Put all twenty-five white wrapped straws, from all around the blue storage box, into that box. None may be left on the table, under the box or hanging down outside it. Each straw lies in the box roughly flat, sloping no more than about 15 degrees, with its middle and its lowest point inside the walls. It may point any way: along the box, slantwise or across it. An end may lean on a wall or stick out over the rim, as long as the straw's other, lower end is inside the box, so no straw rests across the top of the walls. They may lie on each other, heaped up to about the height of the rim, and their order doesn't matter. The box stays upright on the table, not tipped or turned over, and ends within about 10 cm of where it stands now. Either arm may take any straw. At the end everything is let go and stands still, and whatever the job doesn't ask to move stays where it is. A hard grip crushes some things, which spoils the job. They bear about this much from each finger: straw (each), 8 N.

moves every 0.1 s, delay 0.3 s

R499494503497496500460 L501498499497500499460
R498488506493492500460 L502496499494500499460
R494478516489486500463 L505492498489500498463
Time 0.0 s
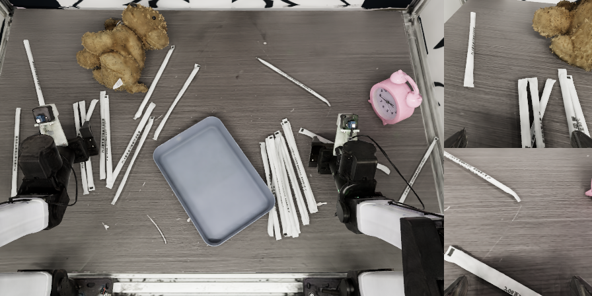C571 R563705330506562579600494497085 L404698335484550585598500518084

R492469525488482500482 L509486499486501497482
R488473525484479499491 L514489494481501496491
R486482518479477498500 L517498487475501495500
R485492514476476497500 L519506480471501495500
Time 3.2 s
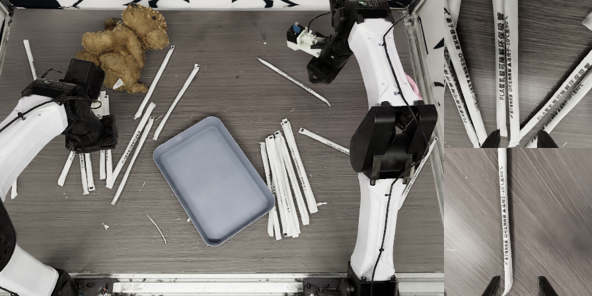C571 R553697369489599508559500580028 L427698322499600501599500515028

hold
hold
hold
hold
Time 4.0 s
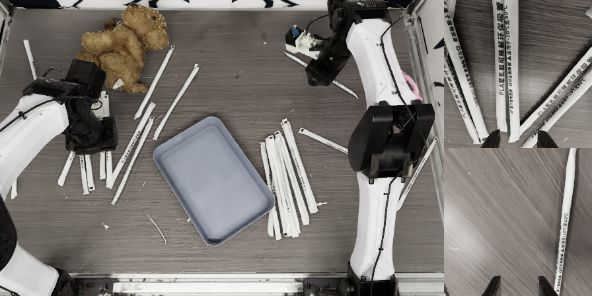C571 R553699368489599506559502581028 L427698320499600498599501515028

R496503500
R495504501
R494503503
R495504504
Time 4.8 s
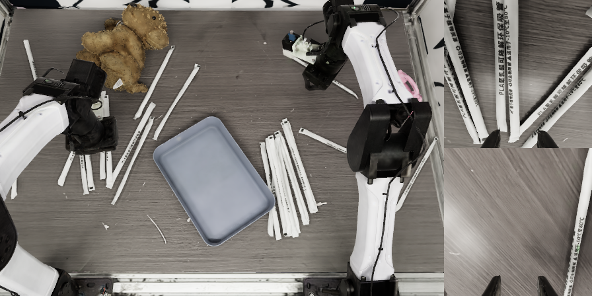C571 R552702366489599503558504581028 L427698320499600498599501515028

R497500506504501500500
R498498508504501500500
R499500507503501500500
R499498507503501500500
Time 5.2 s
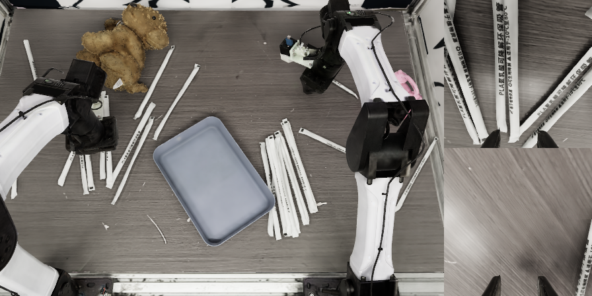C571 R551706366489599503557504582028 L427698321499600499599501515028

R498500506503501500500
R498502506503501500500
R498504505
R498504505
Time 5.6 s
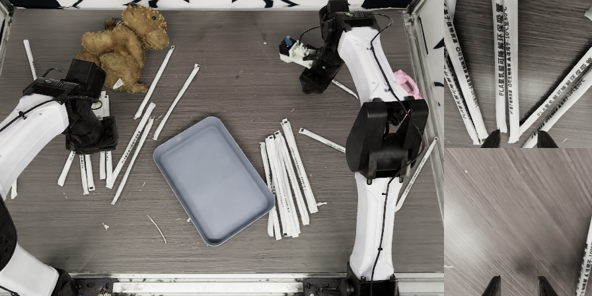C571 R551706366489599504557503582028 L427698321500600499599501515028

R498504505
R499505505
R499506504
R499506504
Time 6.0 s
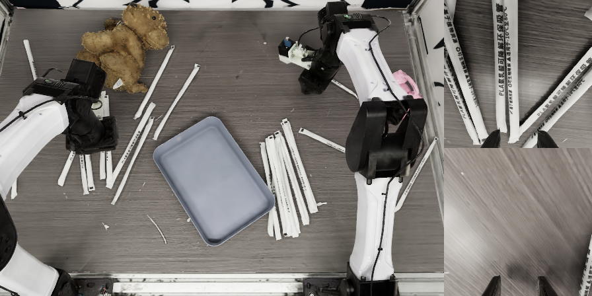C571 R550708367489599504557503582028 L427698321500600499599501515028

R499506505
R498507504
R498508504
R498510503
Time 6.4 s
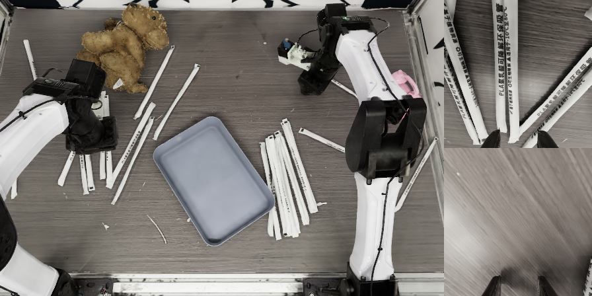C571 R550709367489599505557502582028 L427698321500600499599501515028

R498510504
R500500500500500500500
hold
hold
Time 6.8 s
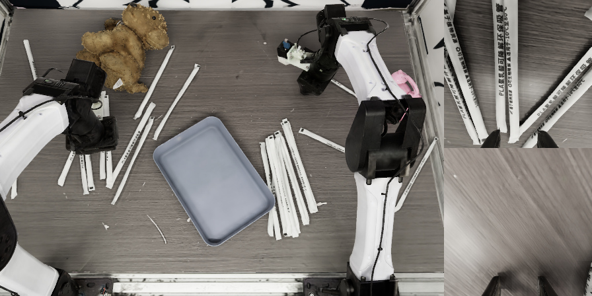C571 R550710367489599505557502582028 L427698321500600499599501515028

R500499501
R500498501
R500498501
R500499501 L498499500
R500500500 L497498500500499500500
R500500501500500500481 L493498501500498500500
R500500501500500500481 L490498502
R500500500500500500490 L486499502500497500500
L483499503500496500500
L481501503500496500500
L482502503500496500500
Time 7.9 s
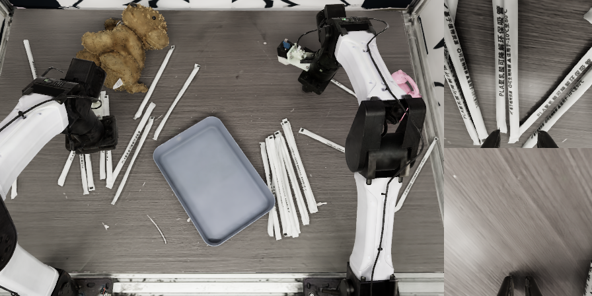C571 R550710367489599505557502582008 L427697321500600499599501515028

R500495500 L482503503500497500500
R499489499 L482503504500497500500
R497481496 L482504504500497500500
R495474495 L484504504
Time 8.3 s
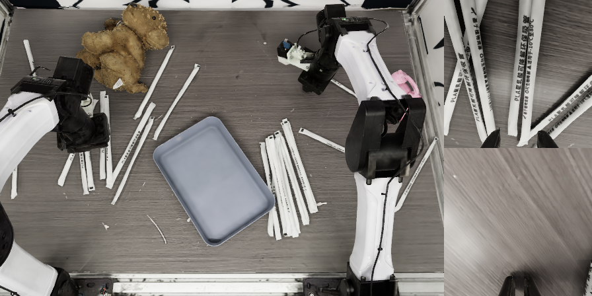C571 R550710367489599505557502582007 L422697322500600499598501521028

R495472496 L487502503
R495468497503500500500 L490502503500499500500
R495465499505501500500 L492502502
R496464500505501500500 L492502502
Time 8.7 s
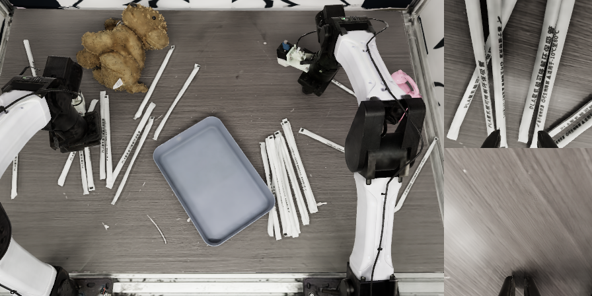C571 R550710365489599502556505582007 L417699323500600499597501524028

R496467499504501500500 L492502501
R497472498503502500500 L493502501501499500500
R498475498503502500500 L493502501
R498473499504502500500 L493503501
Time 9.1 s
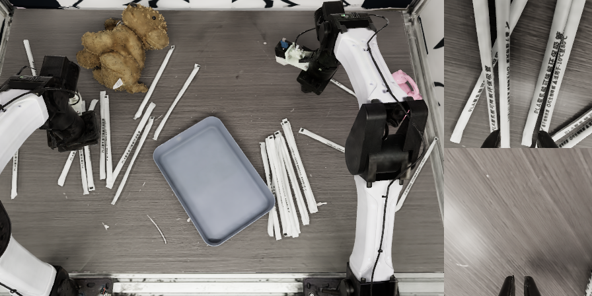C571 R548705364489599503556504583007 L416699324500600498597501525028

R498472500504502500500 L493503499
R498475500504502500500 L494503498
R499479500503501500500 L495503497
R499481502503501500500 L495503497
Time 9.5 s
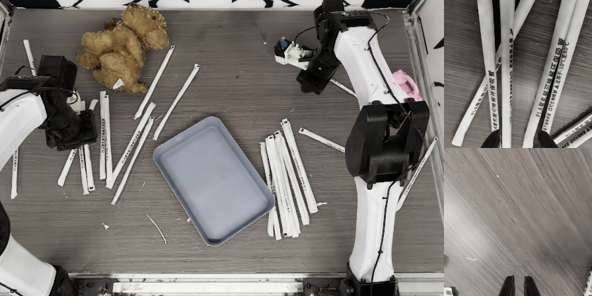C571 R547702363489599502556504583007 L415699325500600500597500526028

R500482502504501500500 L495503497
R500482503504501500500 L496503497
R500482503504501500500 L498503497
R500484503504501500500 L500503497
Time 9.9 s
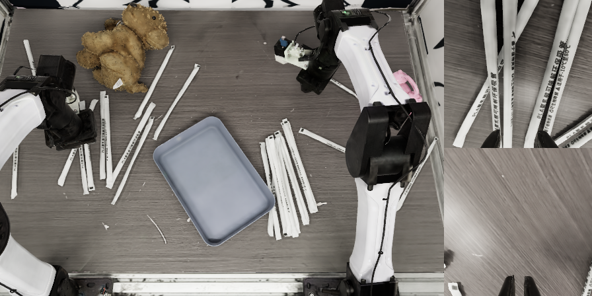C571 R547701362489599502556505583007 L414699325500600500596500526028

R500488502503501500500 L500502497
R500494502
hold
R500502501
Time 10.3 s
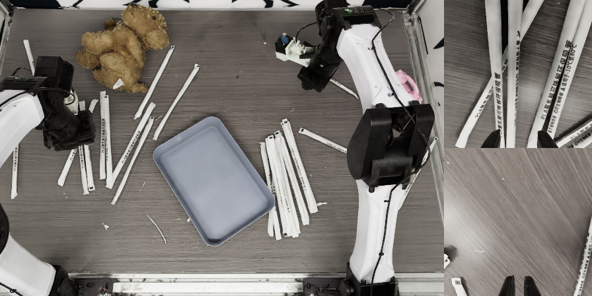C571 R547697363489599505556502583007 L414700324500600499597500526028

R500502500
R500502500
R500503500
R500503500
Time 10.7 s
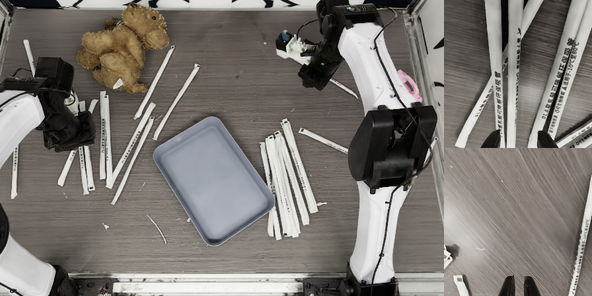C571 R547696363489599506557501582007 L414700324500600499597501526028

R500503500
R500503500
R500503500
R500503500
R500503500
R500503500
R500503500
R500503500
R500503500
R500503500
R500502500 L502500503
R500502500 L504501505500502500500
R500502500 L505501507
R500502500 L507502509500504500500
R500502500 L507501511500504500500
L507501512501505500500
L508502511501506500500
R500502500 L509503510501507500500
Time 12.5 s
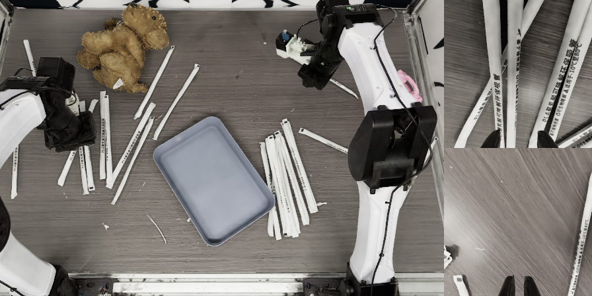C571 R547696363489599506557501582007 L414701325500600498597501526028

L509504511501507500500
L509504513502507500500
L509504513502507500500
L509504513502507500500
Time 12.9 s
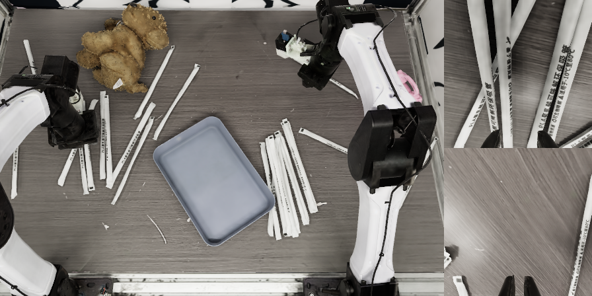C571 R547696363489599506557501582007 L415703326500600497598501521028

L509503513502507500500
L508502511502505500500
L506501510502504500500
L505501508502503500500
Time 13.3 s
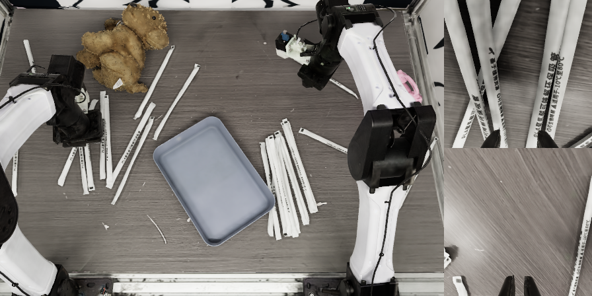C571 R547696363489599506557501582007 L416705328499600497598501517028

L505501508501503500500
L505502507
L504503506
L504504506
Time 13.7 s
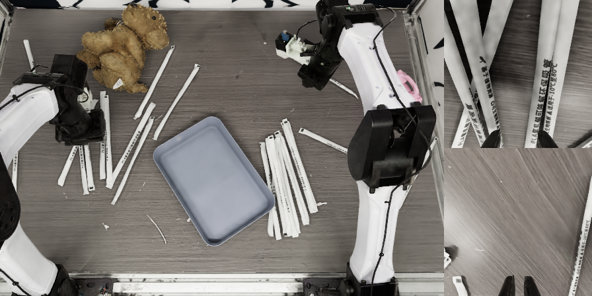C571 R547696363489599506557501582007 L417706329499600498599501515028

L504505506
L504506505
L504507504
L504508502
